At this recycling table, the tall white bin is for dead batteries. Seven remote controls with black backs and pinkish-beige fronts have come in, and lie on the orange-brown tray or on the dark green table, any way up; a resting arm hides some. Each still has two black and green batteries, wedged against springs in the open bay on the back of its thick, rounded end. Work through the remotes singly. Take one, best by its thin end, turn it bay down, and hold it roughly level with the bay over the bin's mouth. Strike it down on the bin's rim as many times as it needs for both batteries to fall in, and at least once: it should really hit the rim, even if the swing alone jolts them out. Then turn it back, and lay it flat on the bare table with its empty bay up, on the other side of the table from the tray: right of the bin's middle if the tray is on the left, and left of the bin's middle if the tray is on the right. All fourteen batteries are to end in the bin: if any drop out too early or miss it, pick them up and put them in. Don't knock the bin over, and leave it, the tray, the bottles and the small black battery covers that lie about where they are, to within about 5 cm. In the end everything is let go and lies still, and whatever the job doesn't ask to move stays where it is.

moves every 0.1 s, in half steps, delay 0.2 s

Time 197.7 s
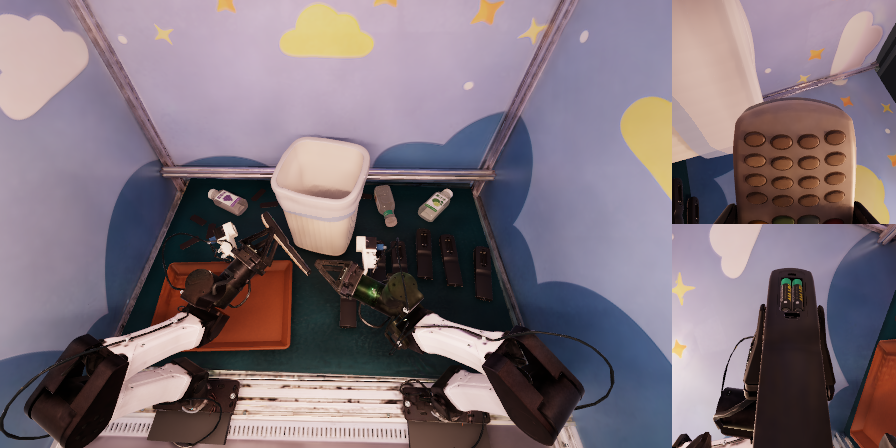C553 R490657340412487545504594534078 L465651358565472570496406466049

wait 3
L500504500
L500506500
L502506501
L502506501
L502506501
L502506501
L502506501
L500506500
L500506500
L500506500
R478500499 L500506500
R458498497 L500506500
R436498503501502498494 L500506500
R428494515501504498494 L500506500
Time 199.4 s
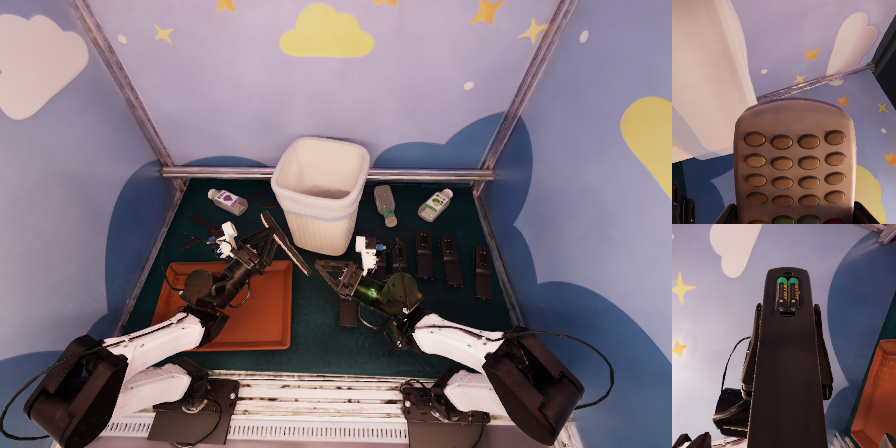C553 R489657339411487544503594534078 L465651358565471570496406465049

R445494522503508500493 L500504500
R462494522503508500500 L500504500
R483496517502508501500
R490496515502506501500
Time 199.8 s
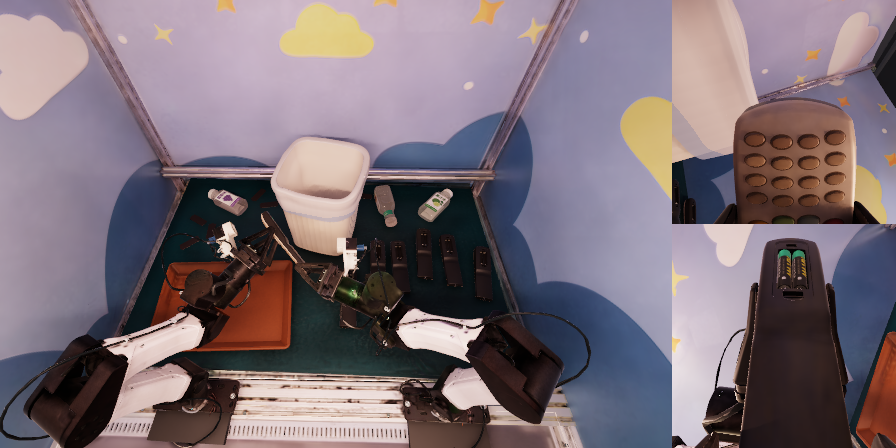C553 R479657338410489543504594533070 L465651358565472570496406466049

R493496510
R493496510
R493496507502502501460
R493496507502502501460
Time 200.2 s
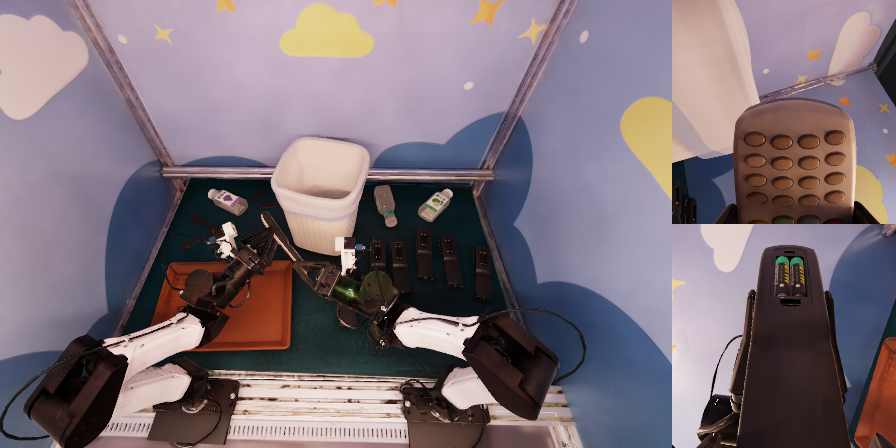C553 R478657339411489545505594533069 L465651358565472570496406466049

R494498505502500501460
R494498505503500500460
R495496504503500500460
R496496502503500500460
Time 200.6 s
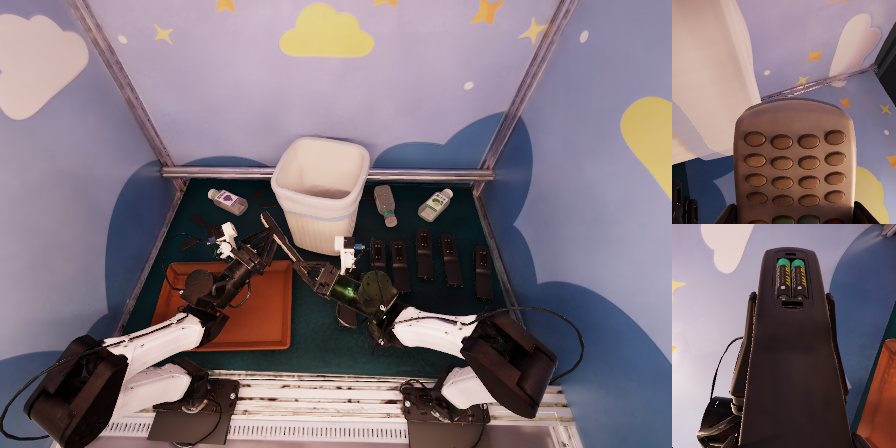C553 R478657340411489545505594533048 L465651358565472571497406466049

R496496502 L504500498500502500522
R496496502 L504500498502502501522
R499498502 L504500498502502501520
R503494500
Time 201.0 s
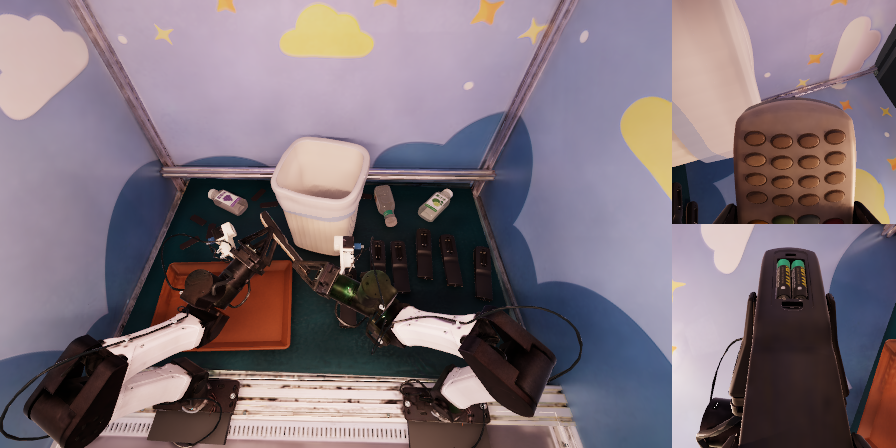C553 R477657340411489545505594533048 L465651358564472571497406466060

R504492498
R504492498
R504494498 L488508486499500502506
R504494498 L474514471499500502506
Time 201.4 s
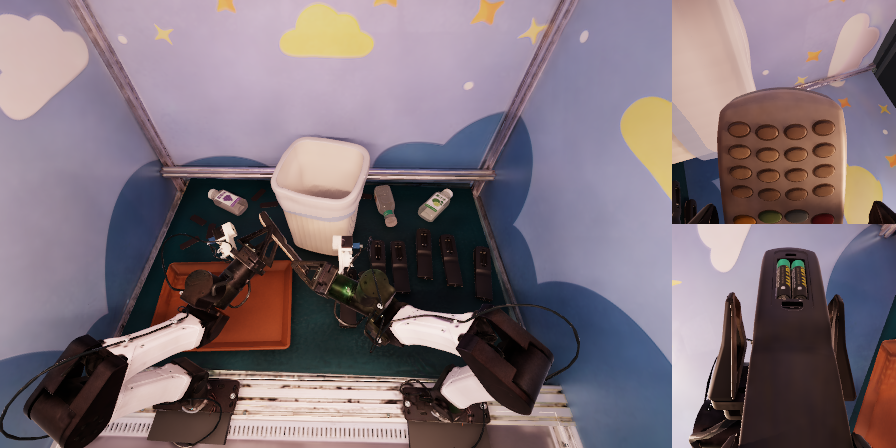C553 R477658341411489545506594534048 L465651358565472571496406466070

R507492500504502501490 L455522453
R509490501507502500490 L447528447
R517484507518504496490 L451538462495498511500
R525480510525504493490 L462548478492498519500
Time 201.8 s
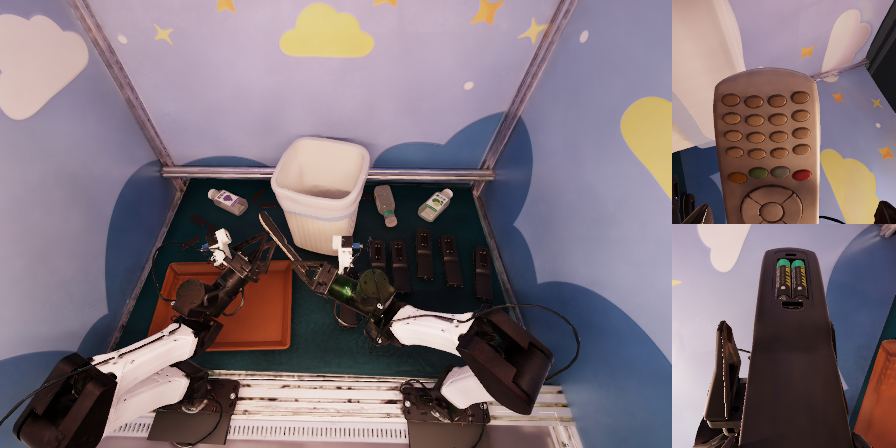C553 R477658341411489545506594534048 L461651352565469569495407463075

R534474517538506488490 L475560504487496535500
R539472518546508484490 L482574519485494548500
R539474518551508480490 L485580531483494559500
R537474517552506478490 L486570534486496561500
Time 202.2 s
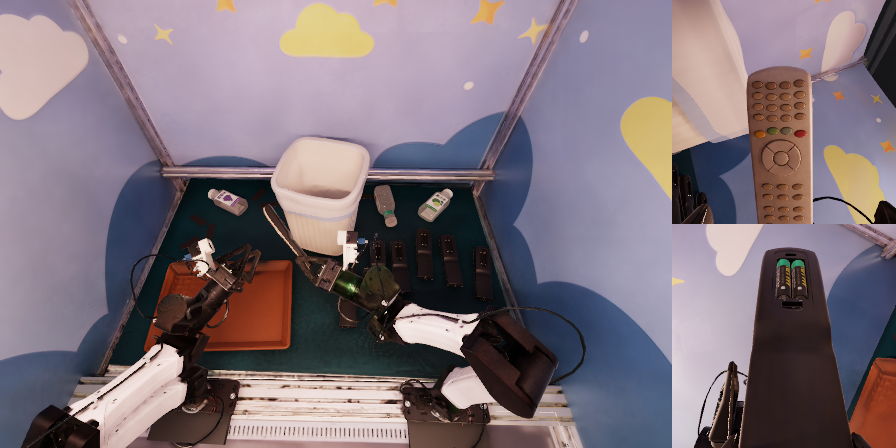C553 R480655344413487547511589545048 L454654347565472571503408461075

R537474517553506477490 L485554531490498562500
R536474516555506475490 L483550527492500563500
R534470514556506476490 L478554524491502565500
R534466514556506476490 L475558521491500565500
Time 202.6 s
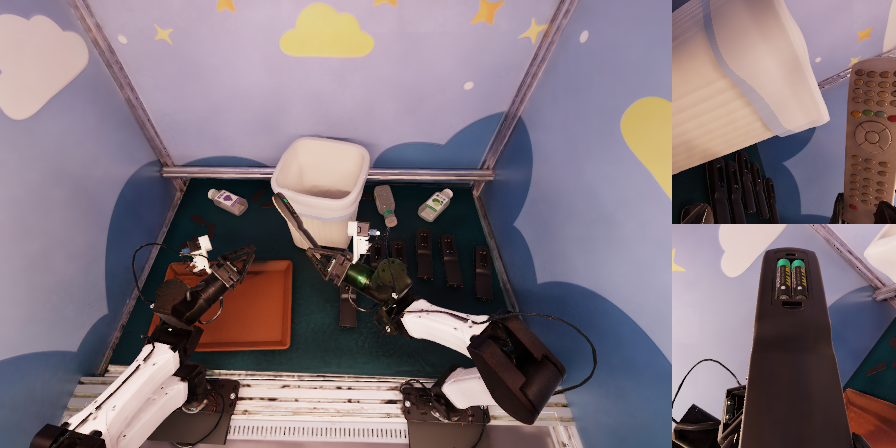C553 R487652348414484549523574563048 L450662352567494574529410467075

R533464516556508476490 L474558516489500563500
R533462516556508476490 L472558512486500564500
R533464516556508476490 L469552510486498564500
R533466519556508476490 L466544510487498562500
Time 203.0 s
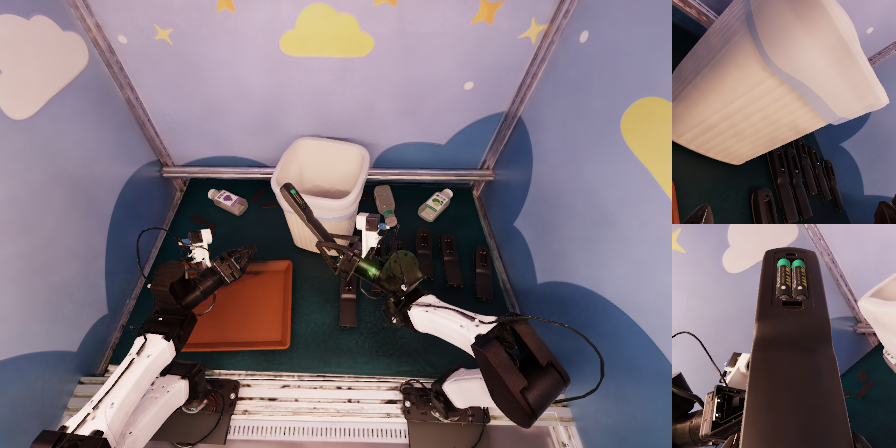C553 R493648353415482549534552578048 L446668355565516574554422469075

R533466519556510476490 L465542507486496564500
R532466520555510478490 L463544508483494564500
R528468520552510478490 L462538505483494562500
R525474520546508481490 L464534502483496554500
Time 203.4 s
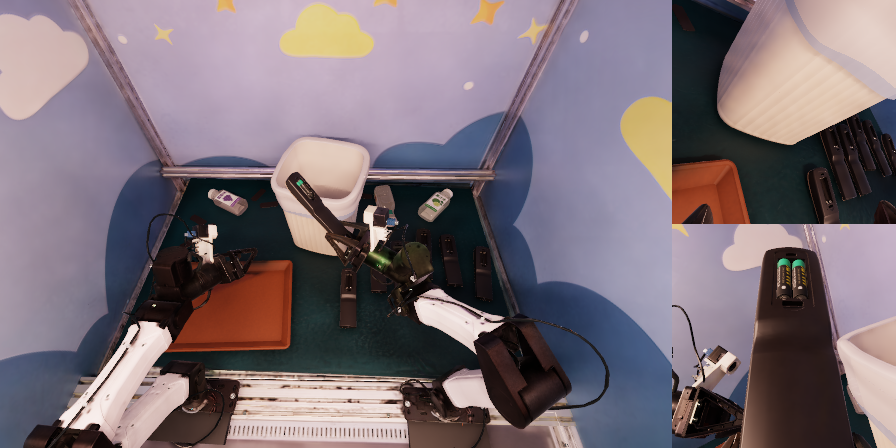C553 R499643357416479549544526586048 L442672357558536573574438472075

R519484518537506482490 L468530500485496548500
R511496513524504487490 L475524497487498535500
R506500512518502488490 L478518497489498529500
R506500512515502489490 L480512498491498526500
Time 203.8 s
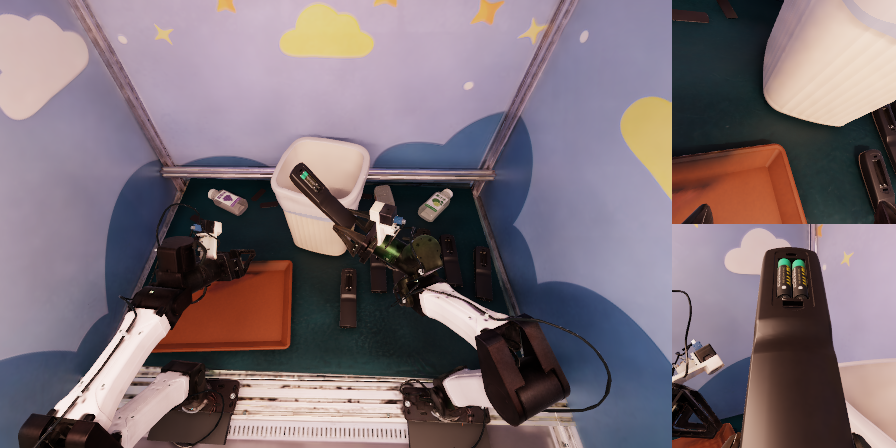C553 R503638359416474548549501587048 L439676358547553571586456476075

R510498517516504492490 L481508499491498526500
R513500519516506492490 L481506499491498526500
R512502518514504490490 L481504499491498526500
R510502517511504491490 L481504499493498524500
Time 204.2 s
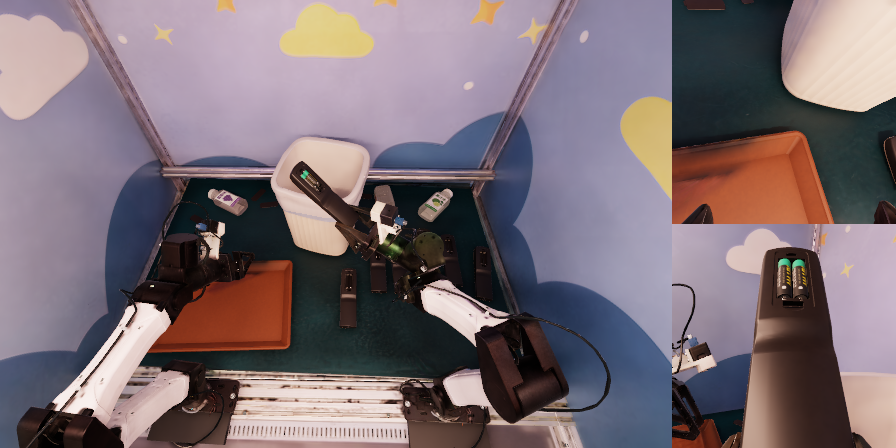C553 R505636360416473547551490586048 L437678358541560568591464477075

R506502512506502495490 L484504498494498518500
R503506510 L487504498496498512500
R501510508 L490502497496498509500
R502512511 L492500497497498508500
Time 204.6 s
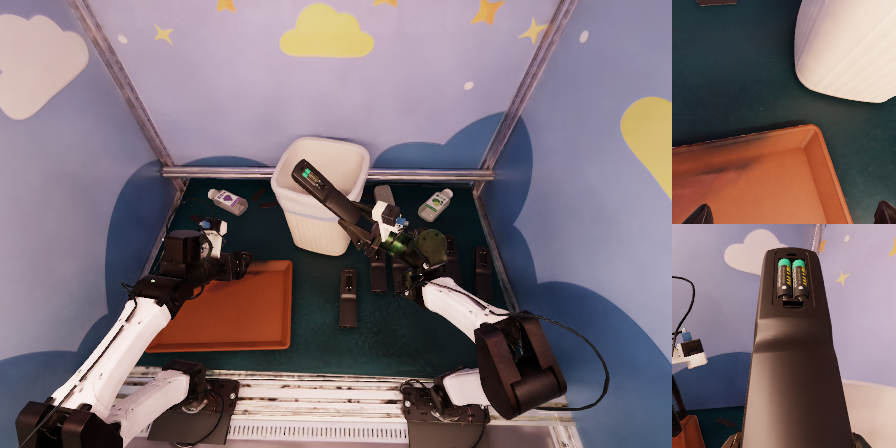C553 R506635361416473546552482584048 L436678358536565567593471477075

R502512511 L492498497497498505500
R502512511 L493498500497498505500
R501508508 L494496501
R499504504 L494498501
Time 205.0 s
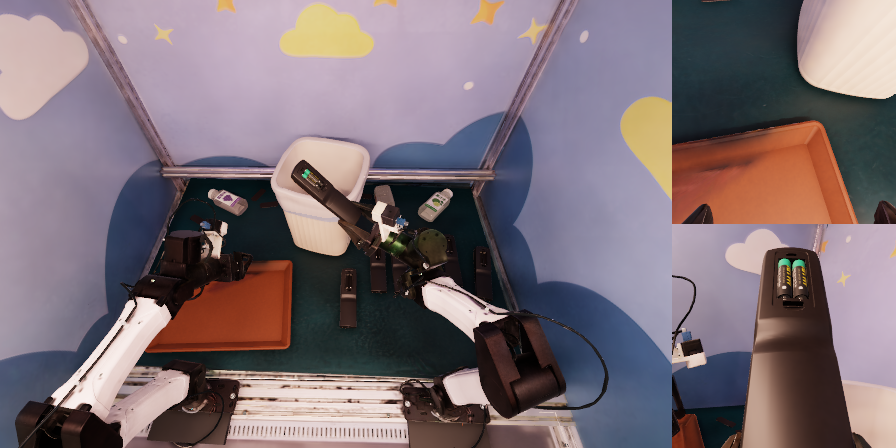C553 R506635362416473546552481583048 L435678358535566566594473477075

hold
hold
hold
hold
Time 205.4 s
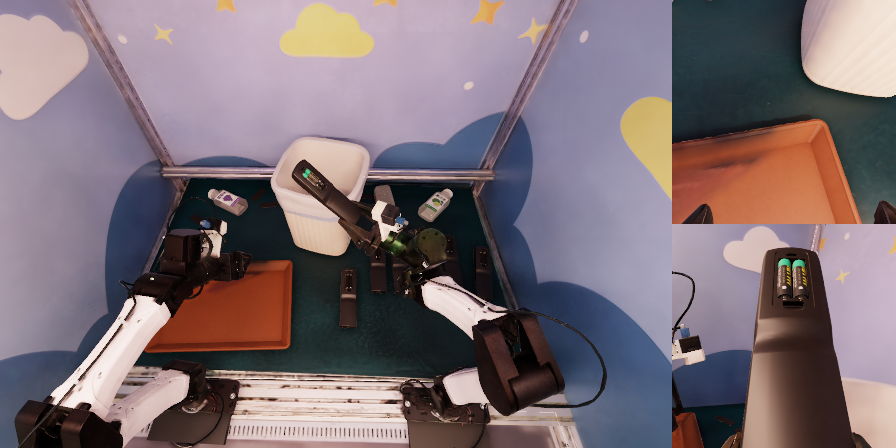C553 R506636362416473547552482583048 L435678358534567566594474478075

R511494513512504494490 L492502501496500517500
R523488523527510487490 L483506503490500532500
R533482533541514480490 L480508503489502539500
R533478533548516478490 L478514499488502538500
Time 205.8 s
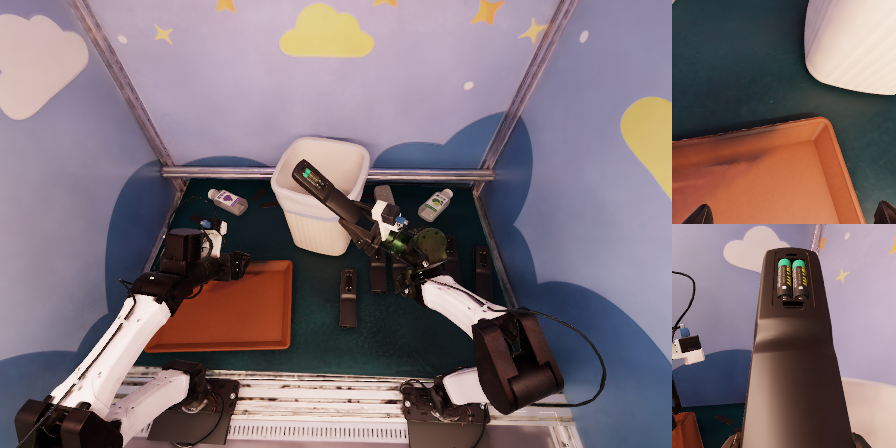C553 R507636363416473547552480583048 L434678358531569565595477479075

R531476529555514475490 L477520494488500533500
R527474527556514474490 L480518493489500526500
R529476528556514474490 L486514492493500517500
R529478528556516474490 L489508495496500509500
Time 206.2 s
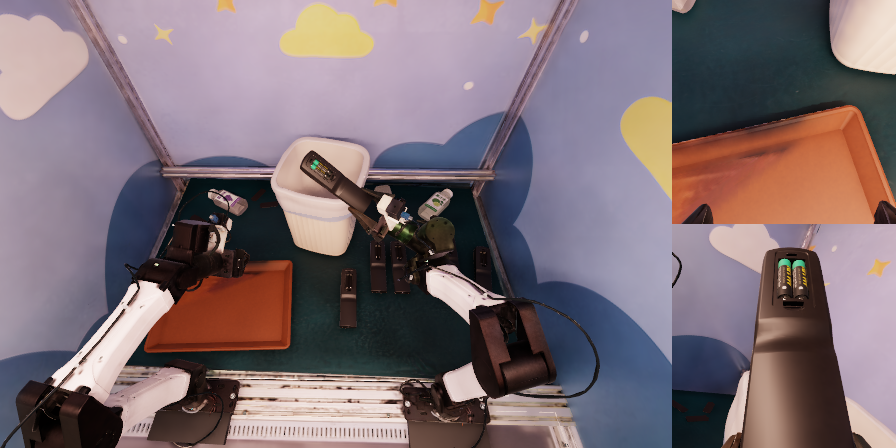C553 R513633370417472548556459572048 L432678359520576561597492478075

R528480530556516474490 L496506495498500506500
R527482531556516474490 L498504496
R528484533556516474490 L500504497
R529486535554516472490
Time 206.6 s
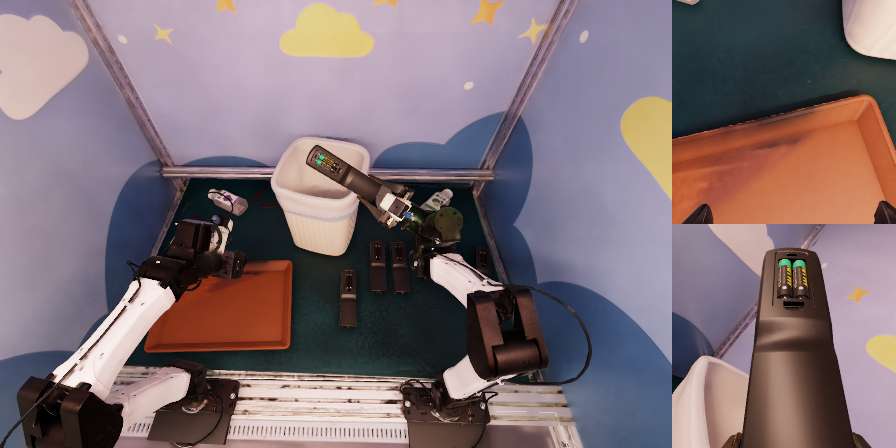C553 R518629376417470547554436554048 L430679358516579560598497478075

R527488534553516474490
R526488536553516474490
R526492536553516474490
R525494537553518474490
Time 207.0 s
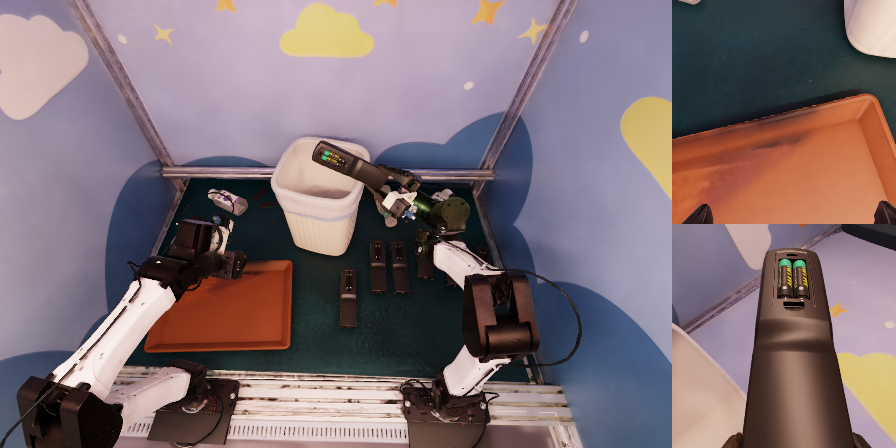C553 R523626383417468545548418531048 L430679358515579560598498478075

R527496539552518476490
R524496539550518474490
R523498541550518474490
R524500542549518476490
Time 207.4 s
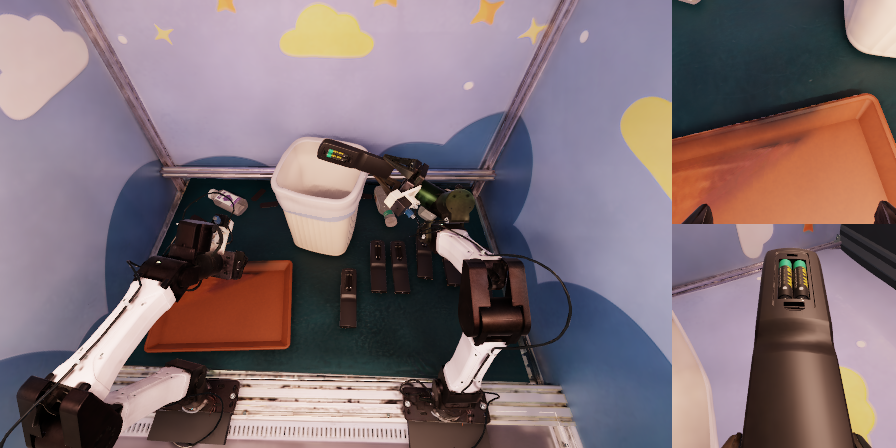C553 R527625389416467543539408504048 L430679358515579560598498478075

R523502543551518477490
R522506545550518479490
R519508546550520479490
R517506544550520479490
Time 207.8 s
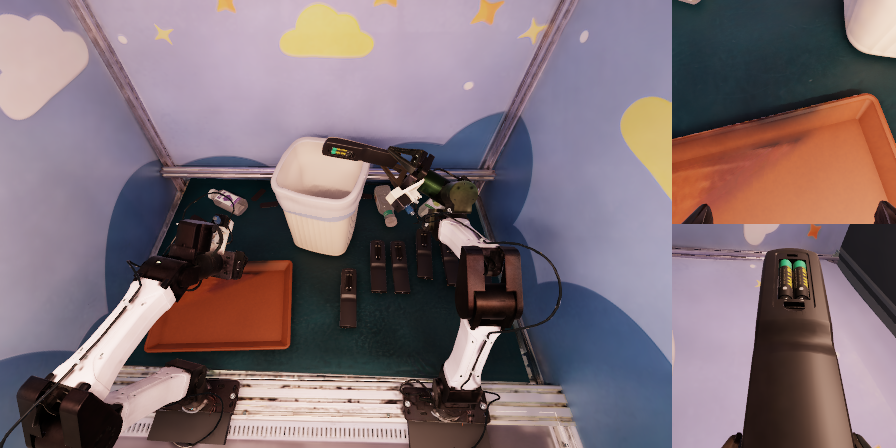C553 R531623395415465541527407477048 L430679358515579560598498478075

R517506544550520479490
R519506546548520480490
R518510547547520482490
R515514548547520482490
